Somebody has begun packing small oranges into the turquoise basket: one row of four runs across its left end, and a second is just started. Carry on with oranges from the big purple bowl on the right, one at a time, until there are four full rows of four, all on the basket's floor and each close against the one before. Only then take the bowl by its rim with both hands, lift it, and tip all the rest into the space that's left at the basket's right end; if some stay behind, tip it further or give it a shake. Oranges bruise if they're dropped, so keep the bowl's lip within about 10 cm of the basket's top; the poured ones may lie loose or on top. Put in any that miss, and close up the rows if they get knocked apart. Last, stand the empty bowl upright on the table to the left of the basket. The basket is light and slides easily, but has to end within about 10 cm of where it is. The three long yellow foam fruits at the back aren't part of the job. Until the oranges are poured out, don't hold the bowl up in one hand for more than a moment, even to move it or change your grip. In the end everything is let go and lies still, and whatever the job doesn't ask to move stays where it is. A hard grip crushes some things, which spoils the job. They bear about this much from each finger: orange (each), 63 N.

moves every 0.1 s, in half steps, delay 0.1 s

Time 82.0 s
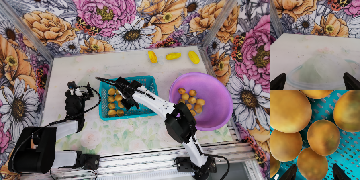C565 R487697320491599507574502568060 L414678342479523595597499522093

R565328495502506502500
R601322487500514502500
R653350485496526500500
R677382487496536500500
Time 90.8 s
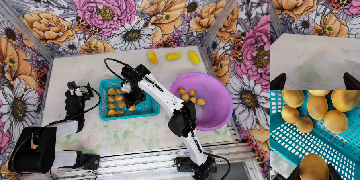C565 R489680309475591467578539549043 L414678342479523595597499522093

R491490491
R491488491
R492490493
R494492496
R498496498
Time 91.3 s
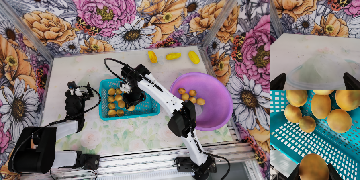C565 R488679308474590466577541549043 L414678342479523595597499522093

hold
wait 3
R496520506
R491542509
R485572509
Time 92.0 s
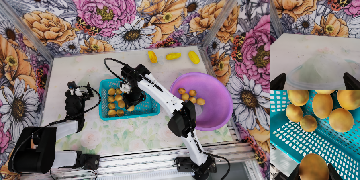C565 R488679309473590466577541549043 L414678342479523595597499522093

R483598507
R486592503
R486572503
R488548505506500502500
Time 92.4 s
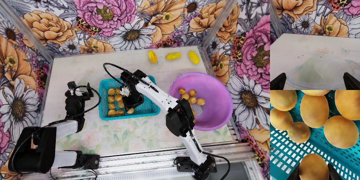C565 R487692308475590464578541548043 L414678342479523595597499522093

R490536505506500504500
R492534503
R496534502
R496524500
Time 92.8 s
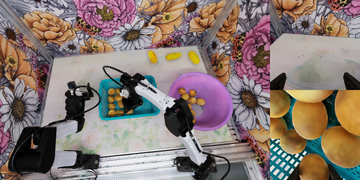C565 R486696308474590465577541548043 L414678342479523595597499522093

R498518500
R500514500
R500512498
R502510498
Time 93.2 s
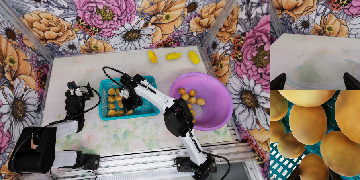C565 R485697309473590466577541549043 L414678342479523595597499522093

R502510498
R502508498
R500506498
hold
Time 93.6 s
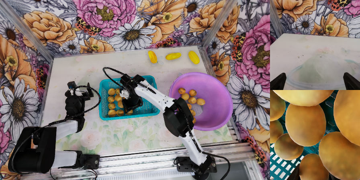C565 R485699308474590466577541549043 L414678342479523595597499522093

hold
hold
hold
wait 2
R502498500500500498515
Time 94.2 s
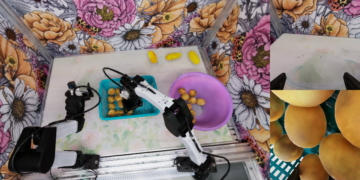C565 R485699308474590466577541549043 L414678342479523595597499522093

R502496500500500498515
R502496500500500498510
R502498500
R507472509
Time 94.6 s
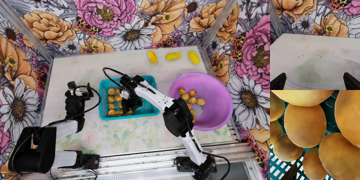C565 R485699308474590465577541549057 L414678342479523595597499522093

R511446515
R525400520508500507500
R539372515509498509500
R583358510514502507500
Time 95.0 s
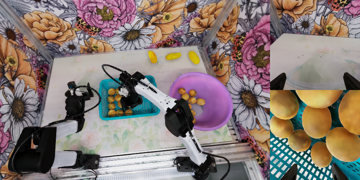C565 R486690309473590466577541549057 L414678342479523595597499522093

R609338512522506508500
R648360507524512498500
R674404501523518484500
R689452498520520473500
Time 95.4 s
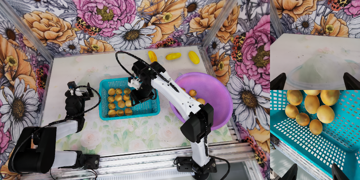C565 R504667311468592477580539546057 L414678342479523595597499522093

R690478502518520469500
R690482506520520469500
R690476508522520470500
R691490500524520470500
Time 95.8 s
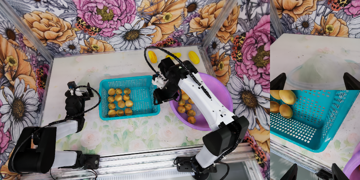C565 R534664311478597487590525535057 L414678342479523595597499522093

R691504494522520468500
R682540485523520466500
R669566488525518466500
R639582490524514468500
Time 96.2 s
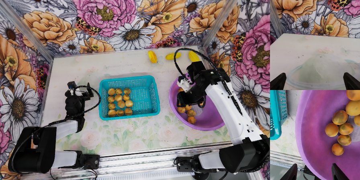C565 R562668306490599495597511522057 L414678342479523595597499522093

R614582500526512470500
R579560516526506476500
R557540522523502482500
R538516527521500485500
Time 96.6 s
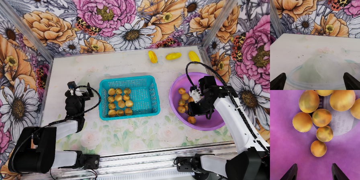C565 R575681302499600500599501516057 L414678342479523595597499522093

R528504522517500489500
R521496518513500491500
R517496511509500493500
R518496507507500492500
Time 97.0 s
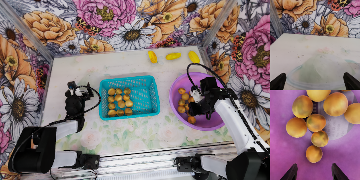C565 R576682304501600504599498515057 L414678342479523595597499522093

R518496507507500492500
R514498505506500494500
R510498503
R504500502
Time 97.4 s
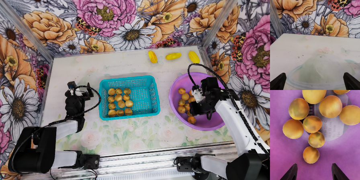C565 R578681305504600507599495515057 L414678342479523595597499522093

hold
hold
hold
hold
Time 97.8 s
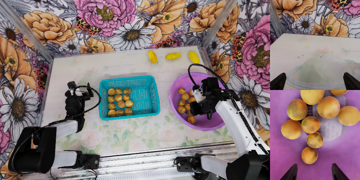C565 R578681305504600507599495515057 L414678342479523595597499522093

R500522502
R502544504
R503574508
R507590515
R507584521
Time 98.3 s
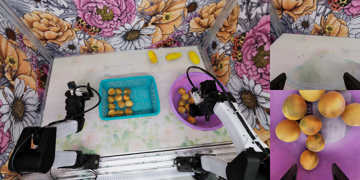C565 R579690304504600506599495515057 L414678342479523595597499522093

R504568522
R502548524
R501542520
R501530514
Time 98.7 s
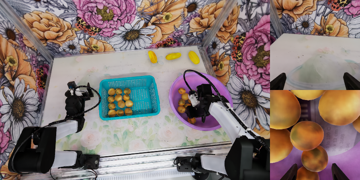C565 R579699306504600507599495516057 L414678342479523595597499522093

R501522508
R500512506
R500510502
R498512498
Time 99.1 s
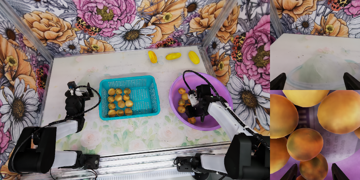C565 R579700307504599509599494515057 L414678342479523595597499522093

R498512496
R498510496
R498506496
hold
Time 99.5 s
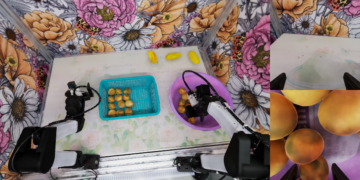C565 R579701307504600507599495516057 L414678342479523595597499522093

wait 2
R500500500498500500495
R500500500498500500495
R500498500500500500492
R500496502500500500492
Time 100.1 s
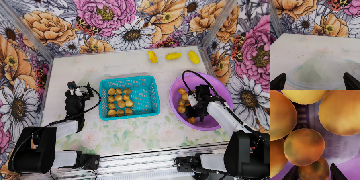C565 R579702307504600507599495516051 L414678342479523595597499522093

R500496502500500500492
R500494502500500500492
R500470500502500498492
R500446502502500498492
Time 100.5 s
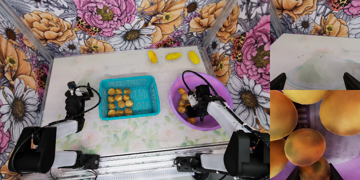C565 R579702306504600506599495516044 L414678342479523595597499522093

R492402503506494498492
R485362507512488499495
R475334510520478497506
R463328507522470498500
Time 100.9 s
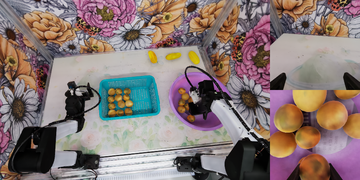C565 R578685310504599513598494518043 L414678342479523595597499522093

R437344511524462496500
R418362520526458496500
R389408538526456496500
R374442555528460496500
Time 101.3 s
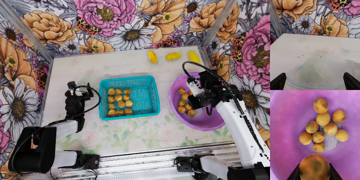C565 R565663314500596527592489538043 L414678342479523595597499522093

R363478570530464496500
R357498588534468496500
R354498600540472501500
R350488609546474503500
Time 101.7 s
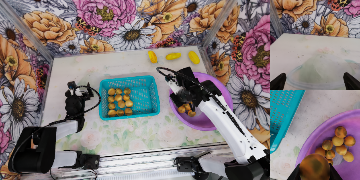C565 R543666320497595532579483558043 L414678342479523595597499522093

R345482615548474507500
R341480617550474508500
R343496613545476509500
R348508609541480509500
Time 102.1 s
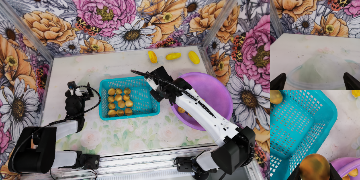C565 R520671332491590544569474567043 L414678342479523595597499522093

R367518595533488508500
R386520584529494510500
R417502566525500510500
R440486552523502512500
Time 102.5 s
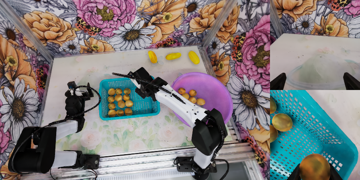C565 R504682341489587547564470571043 L414678342479523595597499522093

R457470543521504512500
R463464535521504514500
R468464532519504511500
R472468526517502511500
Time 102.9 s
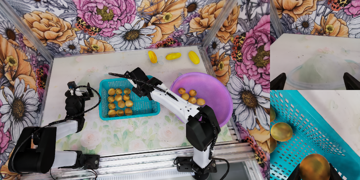C565 R502683344488586550564468570043 L414678342479523595597499522093

R474468524515502511500
R474468524515502511500
R474470524515502511500
R476472522513502509500
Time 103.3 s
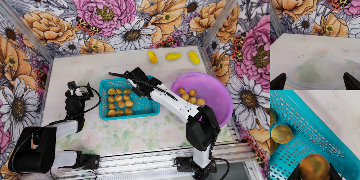C565 R500682345487584552565467569043 L414678342479523595597499522093

R483478517510502507500
R491488509506502504500
R500496504
hold
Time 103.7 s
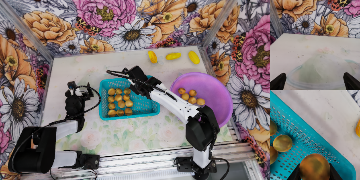C565 R498678347484581556566466567043 L414678342479523595597499522093

R504504498
R502504496
R502504496
R502504496
R502504496
R502504496
R502504496
R502504496
R503526490
R503548482
R497574480
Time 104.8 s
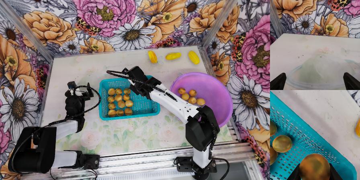C565 R499682346486582555566466567043 L414678342479523595597499522093

R485580485
R476560502506500504500
R473550514506502504500
R479536517506502504500
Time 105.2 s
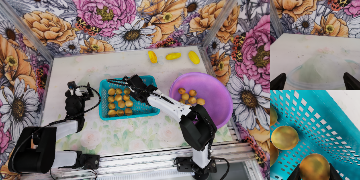C565 R497694343486583554565467568043 L414678342479523595597499522093

R483526515504502504500
R485520513
R485522511
R487516507
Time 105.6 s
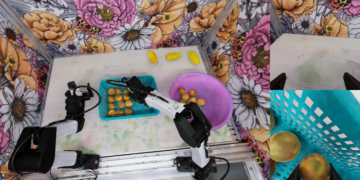C565 R495698345486582555566467567043 L414678342479523595597499522093

R490508505
R492498505
R493494508
R494496506
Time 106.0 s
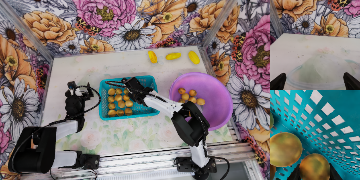C565 R495700345486583555566467567043 L414678342479523595597499522093

R494496506
R496496506
R496498504
R496498504
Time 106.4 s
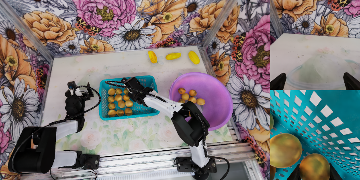C565 R495700345486582555566467567043 L414678342479523595597499522093

R496496504
R496496504
R498496502
hold
hold
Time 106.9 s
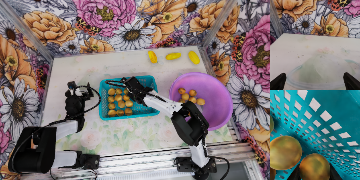C565 R494700345485582555566467567043 L414678342479523595597499522093

hold
R500500500500500500514
R500498500500500500511
R500498500500500500506
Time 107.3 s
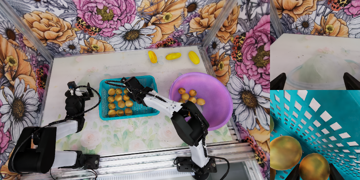C565 R494699346485582556567466567054 L414678342479523595597499522093

R500502498
R505478486
R508454475
R521404465
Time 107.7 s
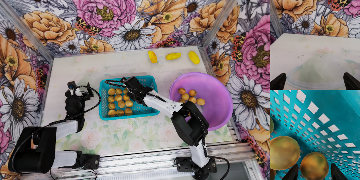C565 R494698345485582555566467567054 L414678342479523595597499522093

R533352460
R569324455496500500500
R598324451492500497500
R643378438476500492500
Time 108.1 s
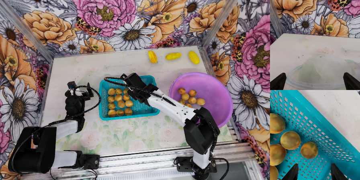C565 R498676341483580557567467566054 L414678342479523595597499522093

R675432433463498487500
R692474424455496485500
R691494410451492484500
R684504397449488484500
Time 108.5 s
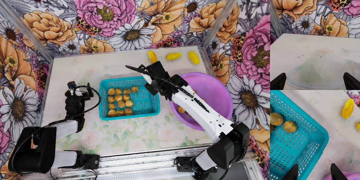C565 R526662337489586549570472565054 L414678342479523595597499522093

R676504395449484488500
R670520390447484490500
R665536382446482492500
R648568372444482494500
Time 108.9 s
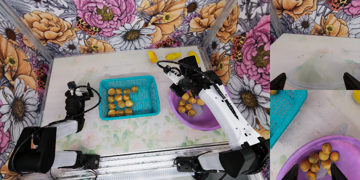C565 R556662329495594533571480568054 L414678342479523595597499522093

R632588367444480496500
R599594377450480498504
R576592391458482501500
R542566415470484504500
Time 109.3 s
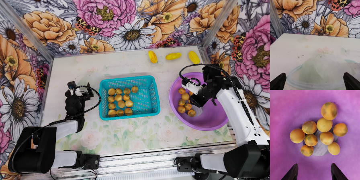C565 R578675315499599510569493572057 L414678342479523595597499522093

R523546435480486505500
R507520456488488505500
R501512462490490505500
R497506464490492505500
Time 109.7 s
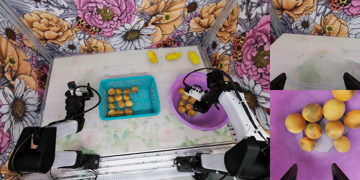C565 R581680312499600507566495575057 L414678342479523595597499522093

R495506462490494505500
R495506460487496507500
R495506458487496507500
R493504463487498507500
